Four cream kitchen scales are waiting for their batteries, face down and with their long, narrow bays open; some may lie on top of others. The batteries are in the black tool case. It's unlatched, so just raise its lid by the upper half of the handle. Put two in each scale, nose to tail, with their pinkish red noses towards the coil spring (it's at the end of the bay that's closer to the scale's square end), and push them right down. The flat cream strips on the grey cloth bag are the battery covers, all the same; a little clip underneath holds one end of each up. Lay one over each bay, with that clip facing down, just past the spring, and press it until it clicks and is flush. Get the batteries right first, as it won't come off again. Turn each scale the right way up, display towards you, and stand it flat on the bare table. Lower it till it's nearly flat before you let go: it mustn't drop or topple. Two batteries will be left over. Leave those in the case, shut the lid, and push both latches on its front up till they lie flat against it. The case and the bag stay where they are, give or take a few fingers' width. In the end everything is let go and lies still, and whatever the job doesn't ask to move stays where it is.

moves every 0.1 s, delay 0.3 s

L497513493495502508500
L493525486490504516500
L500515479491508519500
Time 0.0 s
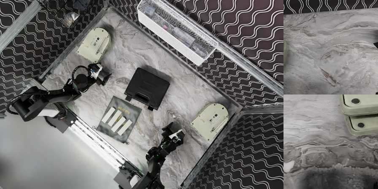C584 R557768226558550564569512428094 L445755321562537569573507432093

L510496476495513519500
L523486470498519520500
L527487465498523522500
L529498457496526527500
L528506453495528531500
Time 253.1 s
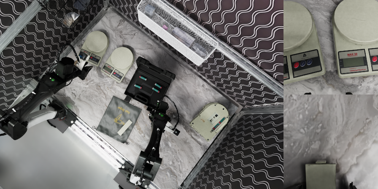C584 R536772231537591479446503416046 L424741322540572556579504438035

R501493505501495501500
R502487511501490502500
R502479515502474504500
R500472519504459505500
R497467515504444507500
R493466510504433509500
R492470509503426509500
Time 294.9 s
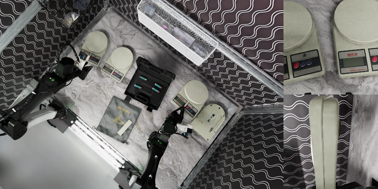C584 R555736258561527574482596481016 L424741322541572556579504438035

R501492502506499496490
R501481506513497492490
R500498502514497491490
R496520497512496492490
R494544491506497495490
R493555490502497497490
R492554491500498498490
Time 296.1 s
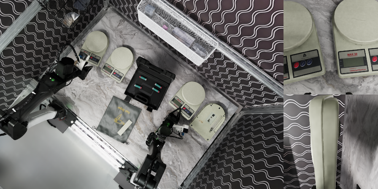C584 R555754257562515577489599489016 L424741322541572556579504438035

R491521491500498500490
R490530490497498502490
R490533489494498504490
R490532489492498505490
R490529489490498507490
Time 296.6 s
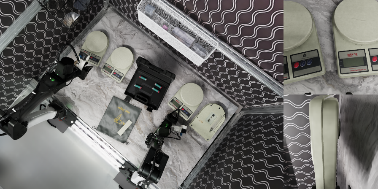C584 R554760257562512578491599492016 L424741322541572556579504438035

R490533488487498509490
R489536488484498512490
R489538488481498514490
R489541488478498516514
R489545488477498518500
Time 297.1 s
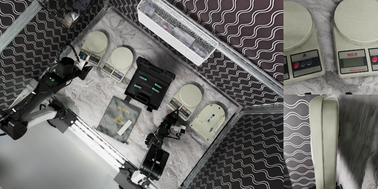C584 R554764256562515577490599489016 L424741322541572556579504438035

R489547488477498519507
R489546489478498518495
R491539491482498516508
R493534492485498514511
R491534489486499513506
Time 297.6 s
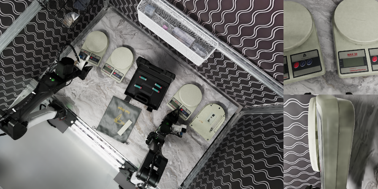C584 R554764257560526576484597480026 L424741322541572556579504438035

R490534487487499512500
R489533485488499511500
R489533485489499510500
R489532486489499510500
R489532486489499510500
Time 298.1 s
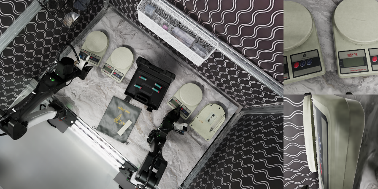C584 R555764258558532575480595475035 L424741322541572556579504438035

R490531486489499509500
R491528487490499508500
R492524488492500506500
R494519491493500504500
R497511495496500502500
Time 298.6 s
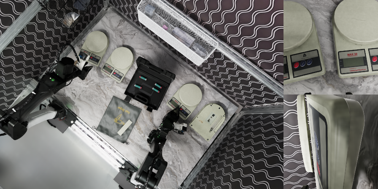C584 R553766257556537574476593472035 L424741322541572556579504438035

R499505498
hold
hold
hold
R498500497
